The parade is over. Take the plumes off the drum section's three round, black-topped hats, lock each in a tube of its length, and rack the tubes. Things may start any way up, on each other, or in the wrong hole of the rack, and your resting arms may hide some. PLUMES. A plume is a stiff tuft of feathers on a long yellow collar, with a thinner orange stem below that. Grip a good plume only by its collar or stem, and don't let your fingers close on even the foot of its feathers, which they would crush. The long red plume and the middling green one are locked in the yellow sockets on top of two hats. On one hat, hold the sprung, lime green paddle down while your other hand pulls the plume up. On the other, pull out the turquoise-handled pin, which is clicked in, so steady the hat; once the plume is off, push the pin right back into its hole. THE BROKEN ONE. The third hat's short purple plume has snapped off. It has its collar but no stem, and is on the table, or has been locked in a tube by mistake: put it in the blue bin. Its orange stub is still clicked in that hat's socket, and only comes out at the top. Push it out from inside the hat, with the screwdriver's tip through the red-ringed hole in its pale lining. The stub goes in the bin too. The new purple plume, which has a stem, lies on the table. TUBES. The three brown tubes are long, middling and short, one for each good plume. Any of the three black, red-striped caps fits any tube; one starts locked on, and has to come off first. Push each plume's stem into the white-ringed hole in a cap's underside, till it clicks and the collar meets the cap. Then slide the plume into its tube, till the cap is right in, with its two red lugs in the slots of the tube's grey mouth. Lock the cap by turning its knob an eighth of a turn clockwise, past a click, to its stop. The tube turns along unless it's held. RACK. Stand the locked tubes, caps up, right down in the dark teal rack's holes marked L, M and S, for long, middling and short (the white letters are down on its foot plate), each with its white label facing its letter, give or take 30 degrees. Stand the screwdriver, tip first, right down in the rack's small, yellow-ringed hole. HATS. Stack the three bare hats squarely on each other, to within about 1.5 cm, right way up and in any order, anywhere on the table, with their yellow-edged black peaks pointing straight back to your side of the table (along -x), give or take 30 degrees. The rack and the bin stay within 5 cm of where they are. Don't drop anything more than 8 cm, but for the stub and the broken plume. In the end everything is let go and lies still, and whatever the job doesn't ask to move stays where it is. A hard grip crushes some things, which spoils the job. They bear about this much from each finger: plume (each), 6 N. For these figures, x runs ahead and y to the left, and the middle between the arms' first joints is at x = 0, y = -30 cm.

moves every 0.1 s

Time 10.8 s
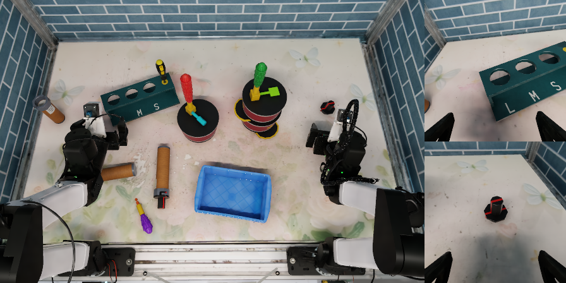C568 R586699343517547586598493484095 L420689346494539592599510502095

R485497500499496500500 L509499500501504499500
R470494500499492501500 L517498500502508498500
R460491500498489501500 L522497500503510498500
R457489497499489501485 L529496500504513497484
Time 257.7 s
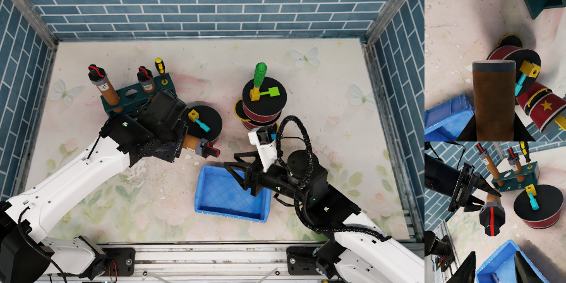C568 R508666306417533545556551565043 L478678325525590536531457585037

R499496501
hold
hold
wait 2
R491502505
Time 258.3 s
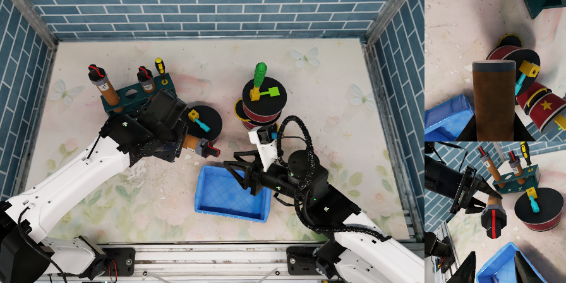C568 R508666306417532546556551565043 L478678325525590536531457585037

R484503509500499500500
R482502511
R483496512
R485490512504501503500
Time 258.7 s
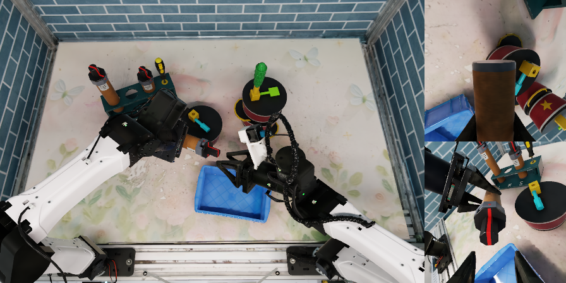C568 R503670308417536543556551565043 L478678325525590536531457585037

R486490511503501503500
R488492510502501503500
R492491508502502503500
R492492507502502502500
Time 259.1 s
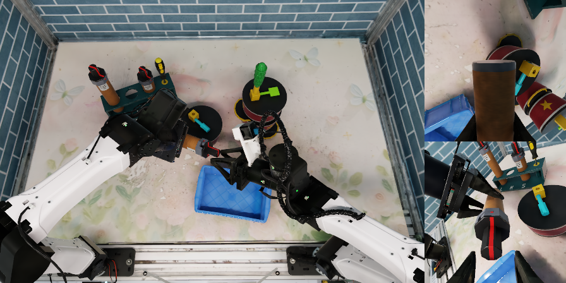C568 R500670310416534543555551566043 L478678325525590536531457585037

R492493507502501502500
R491494507
R492494507
R493493506
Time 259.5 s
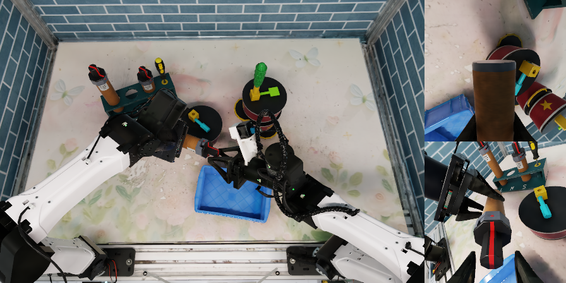C568 R498671311416534543555551566043 L478678325525590536531457585037

R494492506
R495493505
R496493504
R497494504
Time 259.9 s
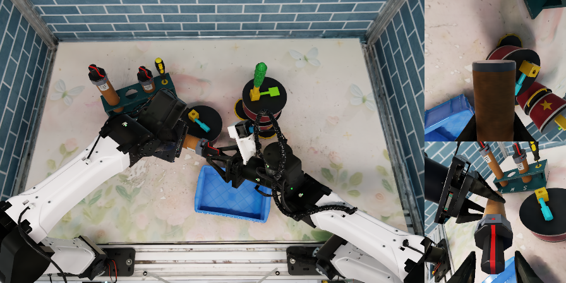C568 R498670311416534543555551566043 L478678325525590536531457585037

R497493504501502501493
R498494504501502501493
R498495503501501501486
R499498502500501501486
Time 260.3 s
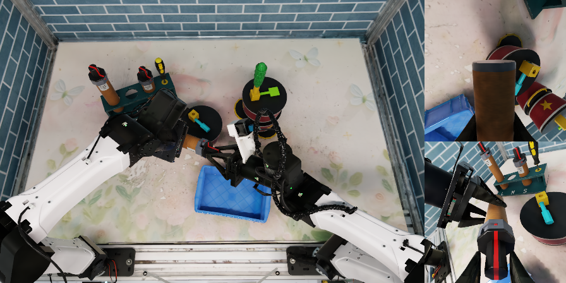C568 R497669312416532544555551566028 L478678325525590536531457585037

R500500501500500500486
R500500500500500500486
R500499500500500500488
R500499500500500500488
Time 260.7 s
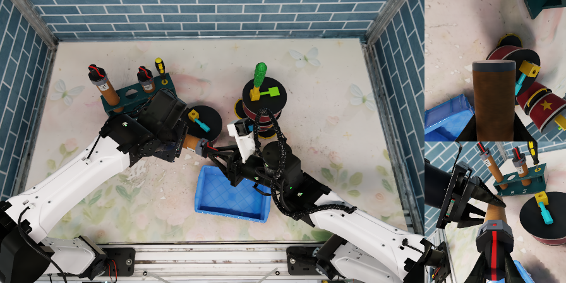C568 R497669312417533544555551566020 L478678325525590536531457585037

R500499500500500500493
R500499500500500500493
R500499500500500500493
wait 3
R500500499506498497490
